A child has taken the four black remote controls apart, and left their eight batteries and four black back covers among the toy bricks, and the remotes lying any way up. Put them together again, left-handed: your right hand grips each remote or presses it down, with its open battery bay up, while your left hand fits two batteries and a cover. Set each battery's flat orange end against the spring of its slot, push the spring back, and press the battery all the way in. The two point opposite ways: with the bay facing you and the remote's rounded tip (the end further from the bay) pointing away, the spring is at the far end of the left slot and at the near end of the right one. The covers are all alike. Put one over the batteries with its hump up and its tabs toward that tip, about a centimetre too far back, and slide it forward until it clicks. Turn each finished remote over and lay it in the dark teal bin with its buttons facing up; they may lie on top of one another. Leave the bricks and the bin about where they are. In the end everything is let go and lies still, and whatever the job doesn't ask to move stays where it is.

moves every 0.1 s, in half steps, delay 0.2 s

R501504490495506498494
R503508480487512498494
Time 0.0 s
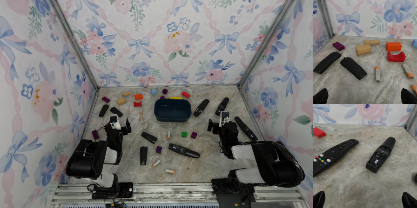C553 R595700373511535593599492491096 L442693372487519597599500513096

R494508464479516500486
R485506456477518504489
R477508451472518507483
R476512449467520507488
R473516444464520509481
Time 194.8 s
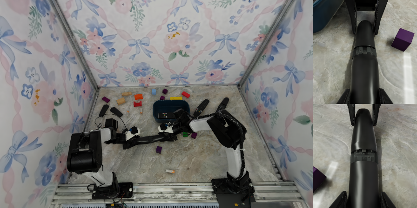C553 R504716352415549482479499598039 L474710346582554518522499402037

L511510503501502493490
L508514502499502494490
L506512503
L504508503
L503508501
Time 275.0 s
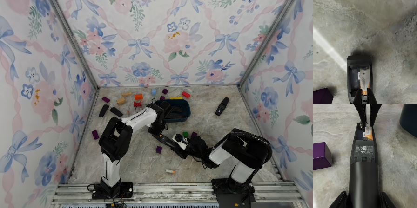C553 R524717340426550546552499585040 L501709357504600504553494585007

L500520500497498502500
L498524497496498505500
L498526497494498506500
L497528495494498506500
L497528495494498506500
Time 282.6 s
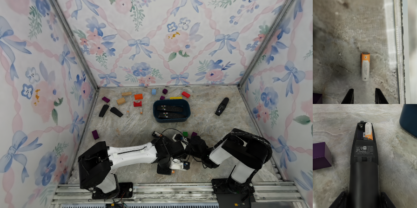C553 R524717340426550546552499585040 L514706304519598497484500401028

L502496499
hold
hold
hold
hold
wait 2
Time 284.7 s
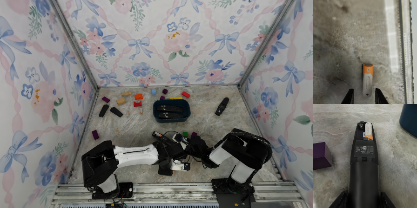C553 R524717340426550546552499585040 L517712304522597497484501401028

L491526496498502505500
L490526494498500508500
L490526494498500508500
L487526493498502508500
L490520494498502505500
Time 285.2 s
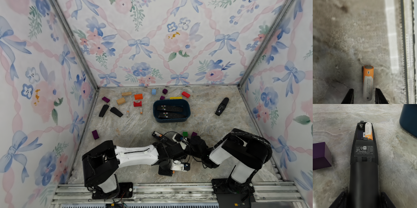C553 R524717340426550546552499585040 L517714304522597497484501401028

L494512497
L499506498
hold
hold
hold
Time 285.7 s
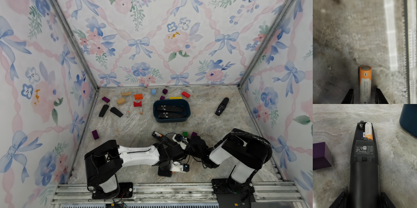C553 R524717340426550546552499585040 L516716304520598496483500401028

hold
L498500501500500500471
L498500501500500500471
L498500501501500502488
L498500501501500502488
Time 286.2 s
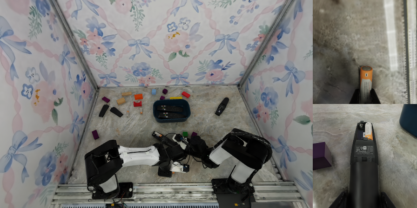C553 R524717340426550546552499585040 L516716304520598496483500401013

L498500501501500502488
L496486500
L493474499
L493440508
L492406514503498501490
L493378545510498494490
L485372568517496490490
L471406587518496492490
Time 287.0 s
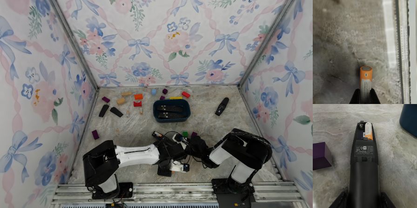C553 R524717340426550546552499585040 L516707305520598496482500402013

L464438588516498496490
L466460583513500495490
L474466585514502492490
L482468590517502489490
L487470592516504487490
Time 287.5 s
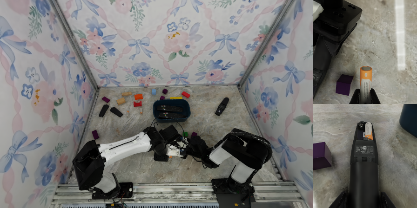C553 R524717340426550546552499585040 L511697320523597505487508401013

L491478594516504487490
L495484594515504485490
L497490593515504485490
L496502587511506487490
L497510582510506490490
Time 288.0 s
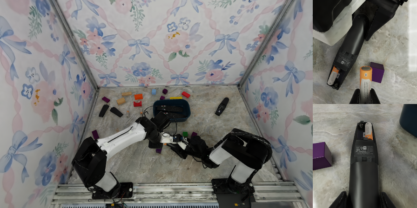C553 R524717340426550546552499585040 L505696337526596512489515402013

L505506559509506491490
L511494537495462482490
L519480522479418475490
L516478516467378470490
L513480516459356468490
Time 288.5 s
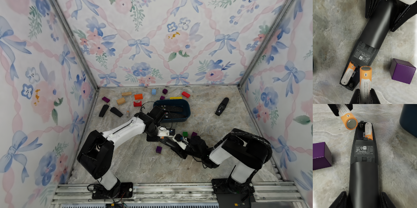C553 R524717340426550546552499585040 L502700347527595514496515401013

L511480517456346467490
L510480515454340466490
L509480516451338465490
L509480516451336465490
L506482515451336465490
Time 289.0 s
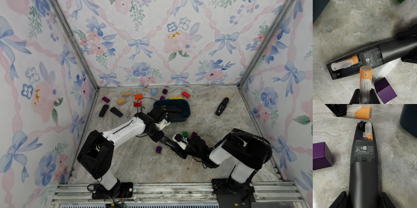C553 R524717340426550546552499585040 L503700347527595514570490430013

L506482515452336467490
L504482516452336467490
L503482514450336468490
L502484512450336468490
L500484512450334468490
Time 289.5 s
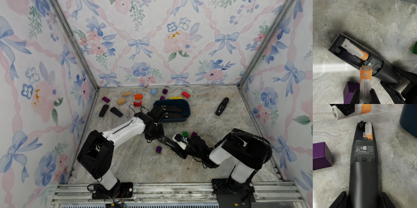C553 R524717340426550546552499585040 L503700348529595513593469522013

L500498516466378476490
L499512519480422484490
L498516517491458489490
L498518517496476493490
L496518514498486497490
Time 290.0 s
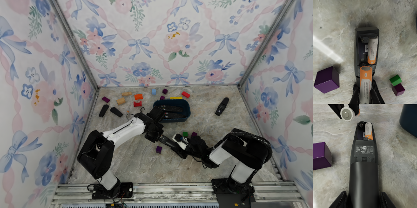C553 R524717340426550546552499585040 L503701348530594514548472583013

L498516513500490496490
L497516511501492497490
L496516509501492497490
L497516511501494497490
L497516511501494497490
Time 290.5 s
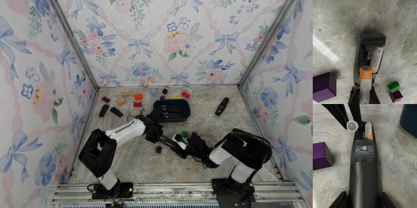C553 R524717340426550546552499585040 L503705349530594515543473586013

L497510511501494497490
L498510513502494499490
L499510514502494499490
L499514514500494500490
L497512511500494500490
